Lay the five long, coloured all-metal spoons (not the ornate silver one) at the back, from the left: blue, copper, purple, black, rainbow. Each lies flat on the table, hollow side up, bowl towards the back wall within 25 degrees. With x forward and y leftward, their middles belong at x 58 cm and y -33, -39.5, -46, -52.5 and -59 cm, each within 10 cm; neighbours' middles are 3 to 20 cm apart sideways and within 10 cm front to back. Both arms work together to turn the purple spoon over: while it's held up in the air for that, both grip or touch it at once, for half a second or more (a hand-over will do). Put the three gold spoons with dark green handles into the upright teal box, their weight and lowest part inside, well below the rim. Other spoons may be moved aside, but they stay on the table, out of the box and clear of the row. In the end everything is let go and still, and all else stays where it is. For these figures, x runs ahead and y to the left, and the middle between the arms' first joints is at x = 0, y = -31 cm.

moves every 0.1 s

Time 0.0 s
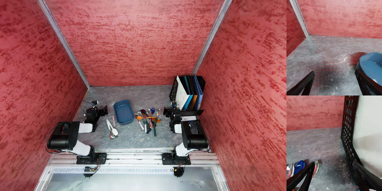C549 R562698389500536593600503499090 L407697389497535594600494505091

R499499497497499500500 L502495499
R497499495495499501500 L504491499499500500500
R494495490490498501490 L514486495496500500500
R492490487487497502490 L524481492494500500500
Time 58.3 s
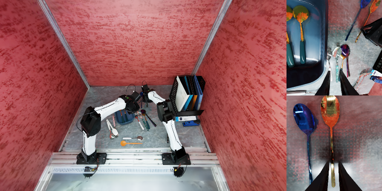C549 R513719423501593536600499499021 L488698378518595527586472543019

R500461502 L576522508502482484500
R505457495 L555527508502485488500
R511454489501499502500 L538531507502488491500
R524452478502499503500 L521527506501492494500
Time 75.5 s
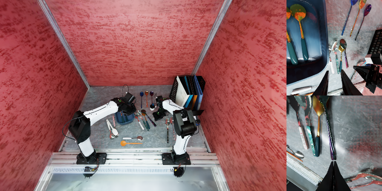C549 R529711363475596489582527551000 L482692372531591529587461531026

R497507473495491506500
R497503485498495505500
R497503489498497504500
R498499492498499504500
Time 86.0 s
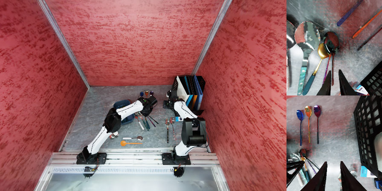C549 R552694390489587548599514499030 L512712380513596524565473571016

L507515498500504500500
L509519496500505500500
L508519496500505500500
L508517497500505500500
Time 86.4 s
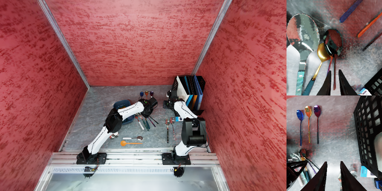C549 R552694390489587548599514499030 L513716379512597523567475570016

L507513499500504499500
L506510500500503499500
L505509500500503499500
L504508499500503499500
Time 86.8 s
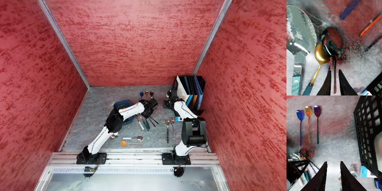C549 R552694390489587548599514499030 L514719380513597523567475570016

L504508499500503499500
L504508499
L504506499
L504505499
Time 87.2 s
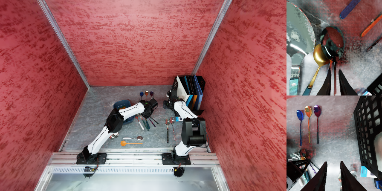C549 R552694390489587548599514499030 L514720380513596523567474569016

L503505498
L503505498
L503505498
L502504498
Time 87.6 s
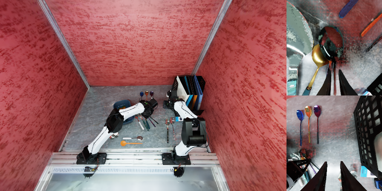C549 R552694390489587548599514499030 L514720380514596523568474569016

L502503497
L501502498
L501501498
hold
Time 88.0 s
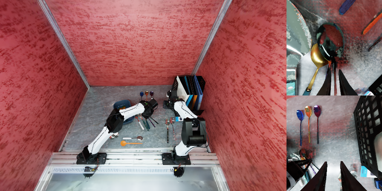C549 R552694390489587548599514499030 L515721379514596523569474568016

hold
hold
hold
L499500500500500500485
L499499501500500500485
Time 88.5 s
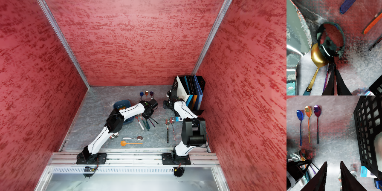C549 R552694390489587548599514499030 L515721379514596522569474568004

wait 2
L500491501
L500483501
L500471501
L501459502502500497498
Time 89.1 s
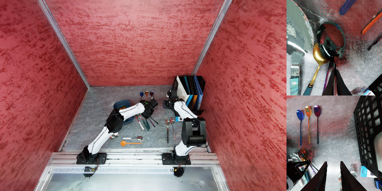C549 R552694390489587548599514499030 L515719379514597522569475568004

R493498500499499506500 L500450504504502493498
R487496500499498512500 L497445504505503491498
R473492501498497524500 L496437508509507483498
R461489500497496535500 L497430514513509475498
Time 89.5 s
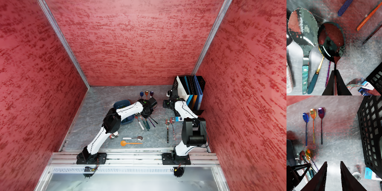C549 R550692391482586548598521499030 L514714376517597520571474565004

R452487500496495542500 L497435524516513468498
R446484500497494546500 L502439534519515461498
R444481500497494549500 L506443537521519457498
R443481498497493550500 L510443536523521455498
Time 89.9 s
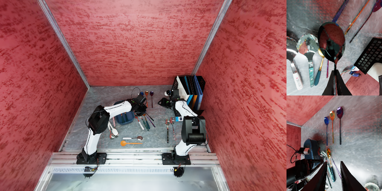C549 R536688392445570545579562500030 L506706381547585523567449554004

R447483496496493548500 L513437534525523452498
R450483497496493546500 L514429533527524450498
R456481498498494540500 L512424531528525450498
R461479498500494536500 L510420528529525450498
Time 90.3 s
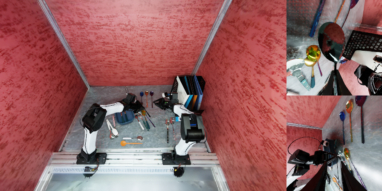C549 R525686393421544543547588497030 L505700390579557522547420537004

R464478498501493531500 L508424524529524453498
R469478498502493528500 L505436518527523458498
R472480497502494525500 L501450511522521463498
R474481495502494523500 L498454507519520467498
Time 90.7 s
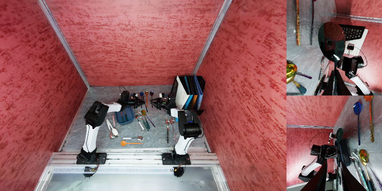C549 R517682394411522541522597496030 L506691397597520514518403517004

R476482494502495521500 L496452505518517471498
R479482494502495519500 L496448506519514475498
R484485493502496515500 L495448504518510480498
R487487493502496512500 L495453502516507484498
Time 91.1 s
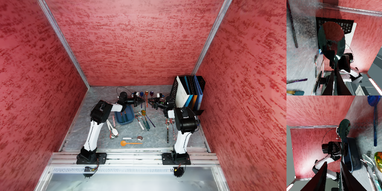C549 R512680395408508539507600496030 L506688399600501504501400510004

R491491492502497508500 L495462500513505489498
R494496492502497504500 L495470501510503492498
R495499492501498502500 L495476503509501494498
R495503492 L495479504508500495498
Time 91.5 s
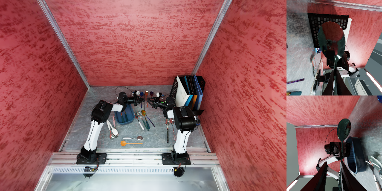C549 R511676395408501539500600499030 L506683398600494499494400505004

R496505492 L495481505508500496498
R496505492 L495483504506500496498
R496505494 L497489503504500498498
R497503497 L499495501
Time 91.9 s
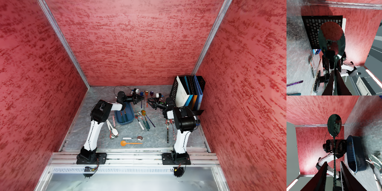C549 R510677393407501538500600498030 L504678399600491499491400499004

R499502498
R500502499
hold
hold
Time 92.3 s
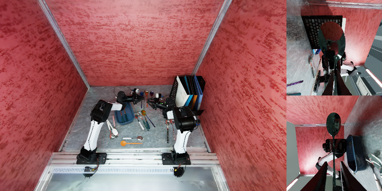C549 R509677393407501537500600499030 L504678399600491499491400499004

hold
R493500497500498500500
R487500493500496500500
R483500491500495500500
R483500491500495500500
R488500494500497500500
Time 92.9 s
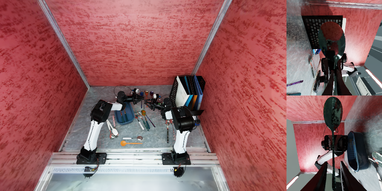C549 R504677390405501532500600498030 L504678399600491499491400499004

R492500496
R496499498500499500470
R499499499500500500470
R500499500500500500489
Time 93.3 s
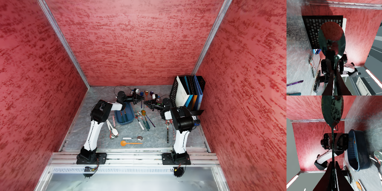C549 R503678389405501531500600498006 L504679399600491499491400499004

R500499501500500500495
R500499501500500500495
R500499501500500500495
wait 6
L500499500501499499524
L500499500500499499524
L500499500500499499517
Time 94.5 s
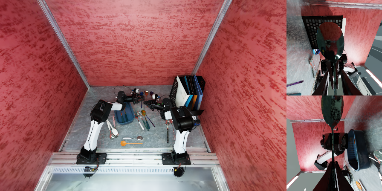C549 R503678389405501531500600498006 L504678399600491499491400499026

R500498501
R508498499 L490501500
R516499497501500499495 L481503499499500501500
R522501497501500496495 L475506496498499504500
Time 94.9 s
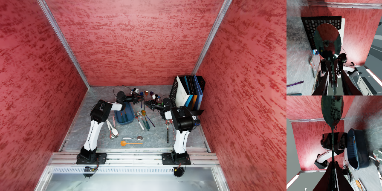C549 R504678389405502530501600497006 L503679399600491500491400498026

R527503498502501493495 L469507494497498507500
R523504499502501489495 L474501490499497511500
R518502500504500486495 L482496486501497514500
R513503502504499484495 L489497483500496517500
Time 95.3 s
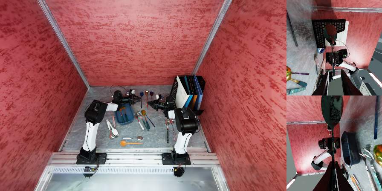C549 R511681390406510532508600495006 L496681398600499504499400500026

R511504506504499483495 L491506483498495520500
R513508507503499482495 L490518482495492524500
R514512507502499481495 L489526479493491527500
R517515508502500477495 L487531473491489533500
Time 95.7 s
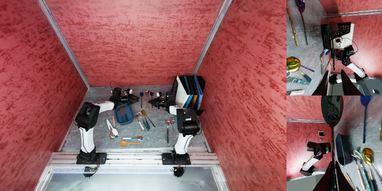C549 R514682394408526530526596498006 L492679395597521515521402500026

R519516510502501475495 L487531468491488537500
R524522513502501469495 L484531463491487541500
R528530516500501464495 L480532461490485544500
R532539519498501458495 L475533461490484547500
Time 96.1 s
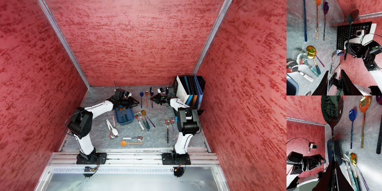C549 R519684403419548534551586503006 L491684385580555524554416510026

R536546518496502454495 L472531463490483548500
R538547516495502452495 L471525467492483545500
R540545516495501451495 L468522470493483542500
R538543517496500450495 L469517476494485533500
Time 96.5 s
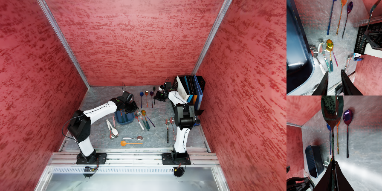C549 R528693411444574536579561500006 L489690377553580528579441519026

R539542518496500450495 L472512483494488524500
R538547515496501454495 L483510490494489516495
R538552513496502457495 L495509494494491511495
R532550507497501467495 L512513499491489509495
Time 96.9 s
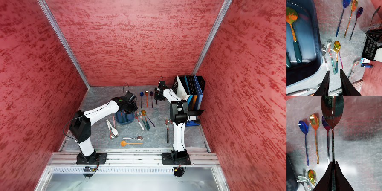C549 R536708419483592534598518499006 L486690375535588532585456528022

R525544504498501476495 L525519499488488509500
R518531503500500484495 L535526500486485510495
R513523504501500490495 L538531498484483512500
R508520501500500493495 L533538497484483512500
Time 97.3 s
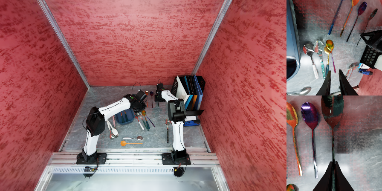C549 R540716420497594534600504498006 L503694379528592528584462539017

R505520499499499495495 L525544495484483513500
R504518496499499496495 L508546492485486513500
R503516495499499496495 L499544491487488513500
R503513495499499497517 L491537489489492511500
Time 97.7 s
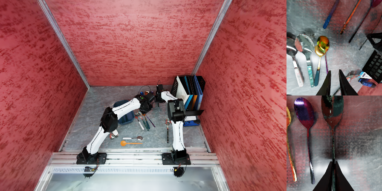C549 R541719421498594535600503498007 L512705381520595522581471551017

R502510496499499497517 L490529489492494509500
R502508497498499497514 L489523489493496508500
R502509495498499497500 L491519490494497507500
R502501494497499497500 L491518491495497506500
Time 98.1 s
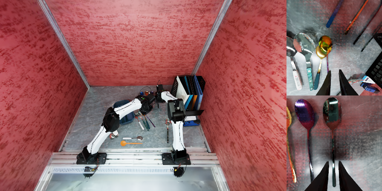C549 R541719421498593536600503498022 L512708381518596521580474553017

R502494494497499497500 L491516490495498506500
R502481493497499498500 L491515490495498506500
R502468494 L490515489495498506500
R505458489500500499500 L490515489495498506500
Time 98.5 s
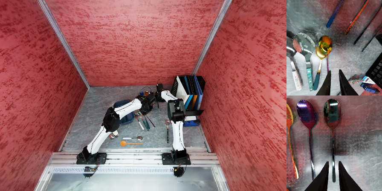C549 R541716421499594533600502499022 L512708381518596521580474554017

R507451483501500500500 L490515489495498507500
R513447468504500502500 L490515490495498506500
R517447457506500504500 L492513492496499505500
R520456445508500506506 L494508495497499503500
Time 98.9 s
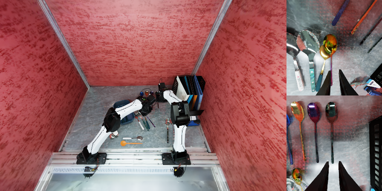C549 R544705410498594535600503499023 L510711379513598518580479556017

R524463446511501508506 L496504498
R522471452511501508505 L498501499
R517475462511500508500
R509478477511499506500
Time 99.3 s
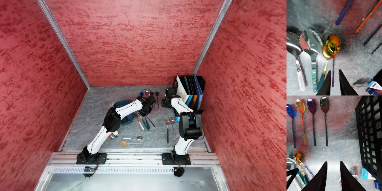C549 R551698393493591542600509496029 L509712378512598516580481556017

R505484483509498505500 L501498501
R502488492506498504500 L501498502
R501490497504498503500 L501498501
R500491499504499502500 L501498502
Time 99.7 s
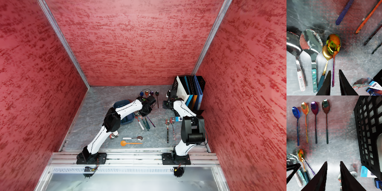C549 R552696391490589545599512498029 L509712378512598516580481556017

R500492499503499501500 L501498502
R500492498503499501500 L501498501
R500492498 L501498501
R500493498 L501498501
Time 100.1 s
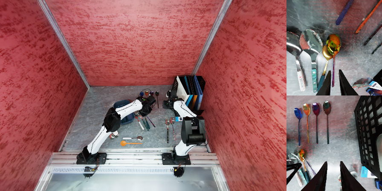C549 R552695391489588546599513499029 L509712378512598516580481556017

R501495499 L501498501
L502498501
L502498501
L501498501
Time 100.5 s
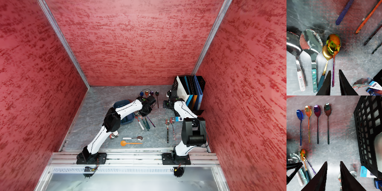C549 R552694390489587547599514499029 L509712378512598516580481556017

L501498501
L501498501
L504505499500502500500
L505512498500504500500
L506517498500505500500
L506523496500506500500
L504525494499506501500
L503525493498505501500
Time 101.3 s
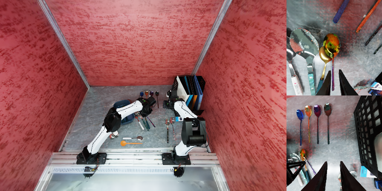C549 R552694390489587547599514499029 L510716378513598517582480554017

L503519495499504501500
L503517496499503501500
L502516495498503501500
L500516495498503501500
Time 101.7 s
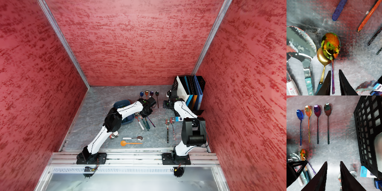C549 R552694390489587547599514499029 L511718379513598518582479553017

L499515494498503501500
L499513494498502501500
L500510495498502501500
L501508495
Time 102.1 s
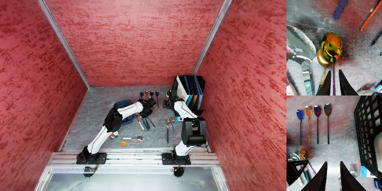C549 R552694390489587547599514499029 L511719378513598517583480552017

L500508495
L500508495
L499507495
L499505497
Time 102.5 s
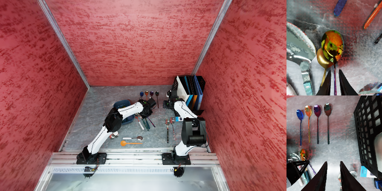C549 R552694390489587547599514499029 L511721377513598516583480551017

L499503498
hold
hold
hold
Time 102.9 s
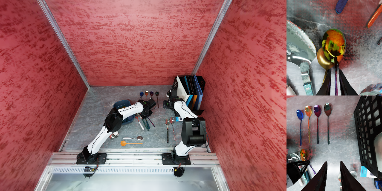C549 R552694390489587547599514499029 L511721377513598515584481551017

hold
L500499501500500500484
L500498501500500500484
hold
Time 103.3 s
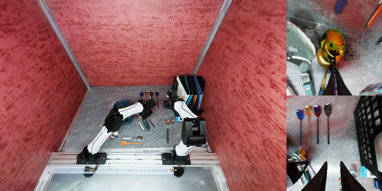C549 R552694390489587547599514499029 L511721377513598515584481551004

L501498501
L501490501
L501482501
L501469501501500499498
L500458501502500497498
R494498500500500506500 L498452502503502494498
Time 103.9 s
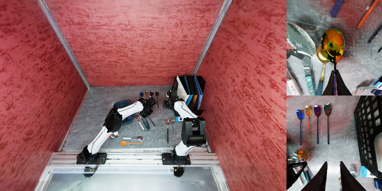C549 R552694390488587547599514499029 L511717377513598516584480551004

R487496500499499512500 L496446503504503490498
R474491501499498524500 L496437508507506481498
R462487502498497534500 L496434515509508473498
R453483503498496542500 L497439526512510464498
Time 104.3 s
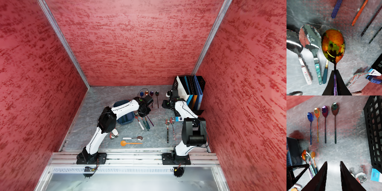C549 R546692390470583546594533500029 L508707376526596514584470546004

R448481503497496547500 L501445534515512457498
R446482503496495549500 L506449535517515453498
R446483501495495550500 L512446534519517451498
R448483501495494548500 L516439533521518448498
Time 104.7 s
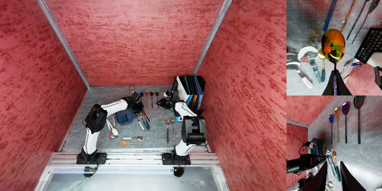C549 R533688391436564544571571500029 L503705383559579516570440538004

R451479502497494546500 L516431532523519447498
R458477504498495540500 L513427529523518448498
R462476503500494536500 L511425526524518450498
R466476503501494531500 L508432521522517455498
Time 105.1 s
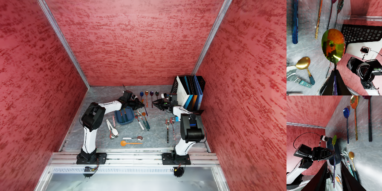C549 R522685391417537541540592497029 L504694393589544516540411521004

R470477503501495528500 L505444516519516460498
R473478503501495525505 L501456511515515465498
R475479502502495523505 L498460508514514468498
R477480501502496521500 L496460506513512472498
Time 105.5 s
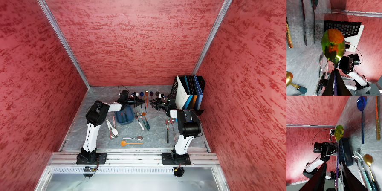C549 R515682393410517540517598496034 L506689398599513509512401511004

R480481500502496519500 L495457505514510475498
R484483499503497515500 L495455504514508480498
R488485498503497512500 L494455502514506484498
R492489497502498508500 L494462501512504489498
